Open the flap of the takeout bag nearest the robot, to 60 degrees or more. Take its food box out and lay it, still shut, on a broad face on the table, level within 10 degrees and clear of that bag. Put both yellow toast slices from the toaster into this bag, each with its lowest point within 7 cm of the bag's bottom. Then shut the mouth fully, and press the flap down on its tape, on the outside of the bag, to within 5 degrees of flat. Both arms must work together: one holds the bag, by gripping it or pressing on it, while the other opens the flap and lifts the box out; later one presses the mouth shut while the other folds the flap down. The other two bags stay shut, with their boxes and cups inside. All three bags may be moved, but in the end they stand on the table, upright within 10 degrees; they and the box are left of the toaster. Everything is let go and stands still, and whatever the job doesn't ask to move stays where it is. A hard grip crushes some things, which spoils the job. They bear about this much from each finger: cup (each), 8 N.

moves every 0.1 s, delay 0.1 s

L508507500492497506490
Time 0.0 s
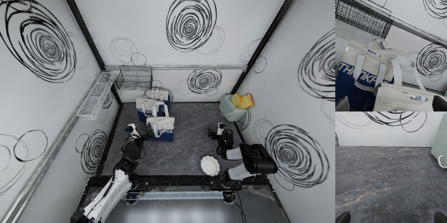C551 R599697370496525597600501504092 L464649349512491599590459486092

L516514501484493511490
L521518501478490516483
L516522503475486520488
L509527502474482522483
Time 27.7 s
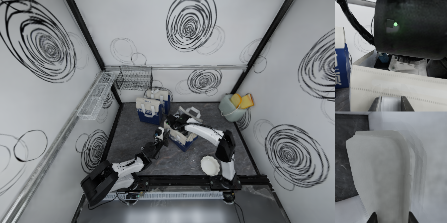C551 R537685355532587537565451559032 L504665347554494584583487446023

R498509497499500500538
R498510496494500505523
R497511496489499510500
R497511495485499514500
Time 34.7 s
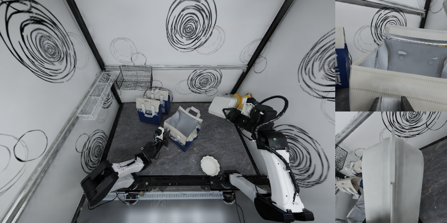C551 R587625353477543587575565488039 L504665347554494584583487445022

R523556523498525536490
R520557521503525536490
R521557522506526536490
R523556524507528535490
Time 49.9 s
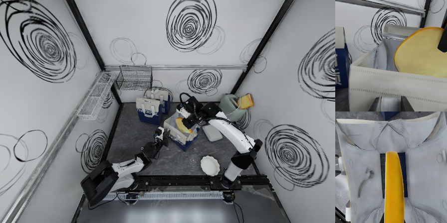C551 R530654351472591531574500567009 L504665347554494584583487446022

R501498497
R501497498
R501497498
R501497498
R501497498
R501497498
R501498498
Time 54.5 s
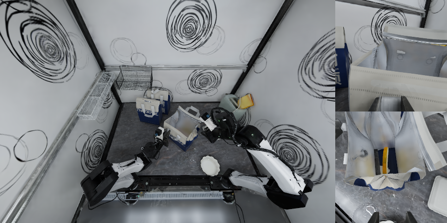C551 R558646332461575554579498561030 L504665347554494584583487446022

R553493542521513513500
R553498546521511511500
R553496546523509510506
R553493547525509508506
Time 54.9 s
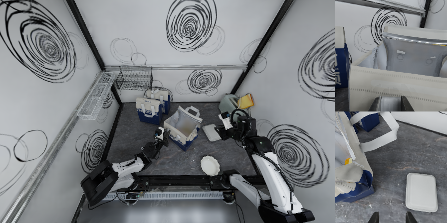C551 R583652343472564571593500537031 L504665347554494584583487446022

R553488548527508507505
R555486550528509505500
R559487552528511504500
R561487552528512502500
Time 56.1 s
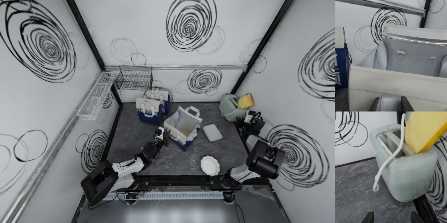C551 R651680384518533593596515476041 L504665347554494584583487446022

R549465540525511495500
R544471537523510496500
R528469525519506496500
R516465515516503496500
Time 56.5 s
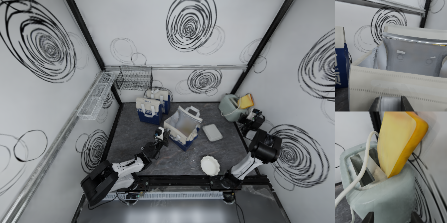C551 R664683394528522593593518468041 L504665347554494584583487446022

R506462507514501495500
R504462507513500495500
R503466506511500495500
R502468506510499496500
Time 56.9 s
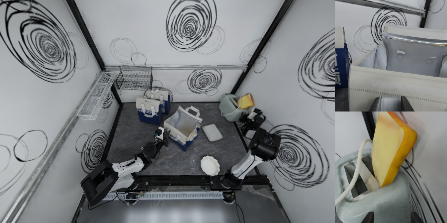C551 R666681395530518594592519467041 L504665347554494584583487446022

R502473505508499496500
R500480503506499497500
R499489501504499498500
R499495500
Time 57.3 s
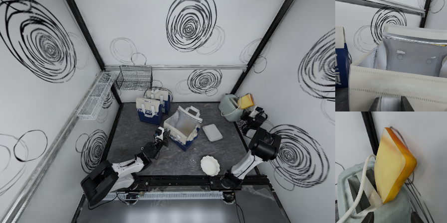C551 R667675396530511595593518468041 L504665347554494584583487446022

R499498500
hold
hold
hold
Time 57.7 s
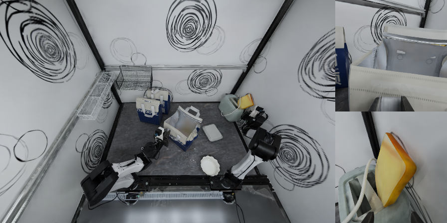C551 R667674397530509595593518468041 L504665347554494584583487446022

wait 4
R503504511498499500500
R506507522498499499500
R509508530
R509517532496499500500
R507522530495500502500
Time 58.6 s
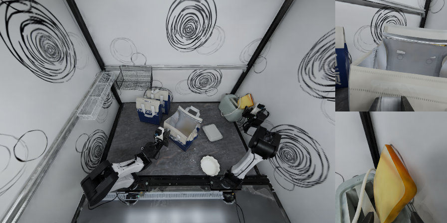C551 R670670402530505595594517469041 L504665347554494584583487445022

R504521531495500502500
R501519522495500501500
R500518513496501501500
R497516505495497501489
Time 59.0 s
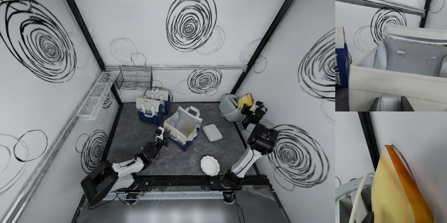C551 R672672410528506596594517471041 L504665347554494584583487445022

R494514504495493500489
R491512504495489499480
R488510505496486498485
R489509504496484498482
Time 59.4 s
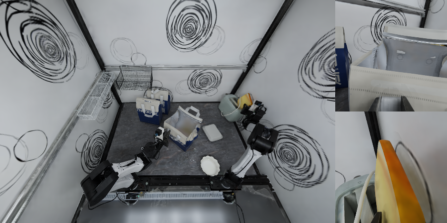C551 R670672411523507597596516476021 L504665347554494584583487445022

R488509504496484498489
R492493503496488499494
R494476503497493499500
R486462498497494499500
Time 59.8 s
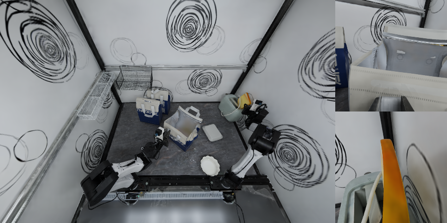C551 R668671411511509599598515488009 L504665347554494584583487445022

R477449491498494498500
R454441476497490496500
R433439466497485495500
R415448459494481495500
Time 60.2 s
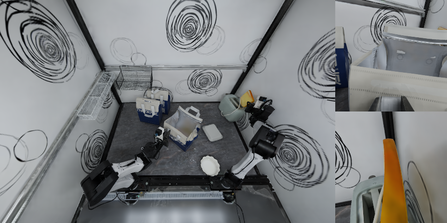C551 R665658406508512599599513490009 L504665347554494584583487445022

R414466457490481495500
R420483457487482497500
R423492457484484498500
R423494456483484498500
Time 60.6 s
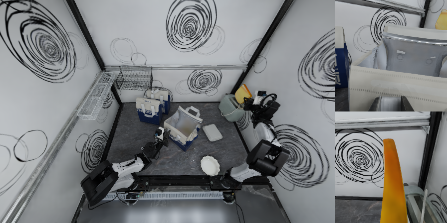C551 R636635392489513598599504510009 L504665347554494584583487445022

R422492455483484498500
R423488454484484497500
R425482453485484496500
R426479452486485496500
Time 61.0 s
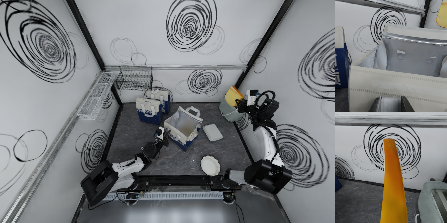C551 R611626379473524593596501527009 L504665347555494584583487445022

R428481451486486496500
R430489452485487495500
R432497454484488494500
R432507457483490494500
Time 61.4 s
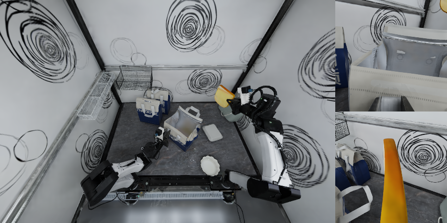C551 R588615366459530586590499543009 L504665347555494584583487445022

R434515459483492493500
R437519461484493492500
R440518464486495492500
R442515467487497492500
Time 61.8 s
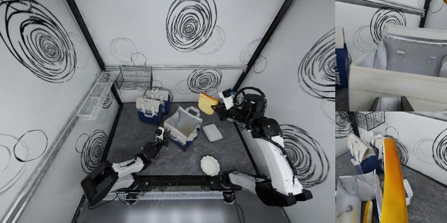C551 R561614352446541573580499560009 L504665347555494584583487445022

R442515471488497491500
R450525483486500489500
R458534493485502486500
R473550510481505482500
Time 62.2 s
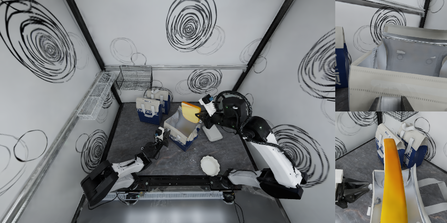C551 R536618340440554559570501571009 L504665347555494584583487445022

R483561520479506478500
R491568522477505476500
R494570518477503476500
R507571505477502477500
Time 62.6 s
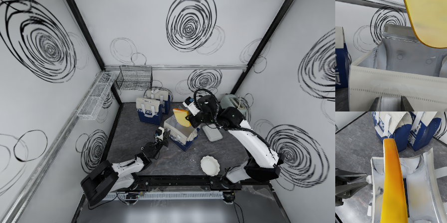C551 R528636348455576546573501568009 L504665347555494584583487445022

R519570495478501478500
R520550490484500484500
R514532491490500489500
R507518494494499493500
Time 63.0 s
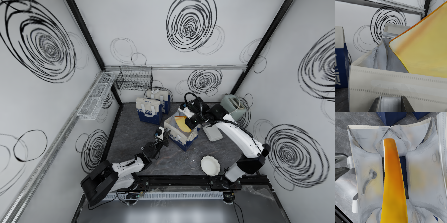C551 R532650348468588535575501566009 L504665347555494584583487445022

R504514495496499494500
R504513495496499494500
R504513495496499494500
R504512496496499495500
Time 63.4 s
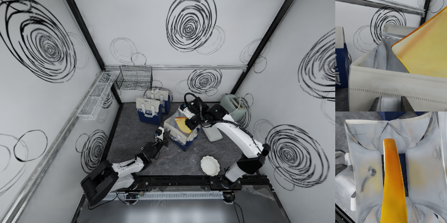C551 R533651348469589534575501566009 L504665347555494584583487445022

R503510497497499496500
R503507497498499497500
R502503497
R502501498
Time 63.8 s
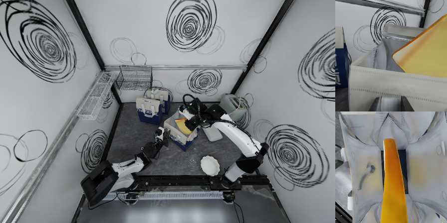C551 R533653347471590532574500567009 L504665347555494584583487445022

R502501499
R502501499
R502501499
R502501499
hold
R499522501492500495500
R496544503485500491500
R493561503479500488500
R492566502478500488500
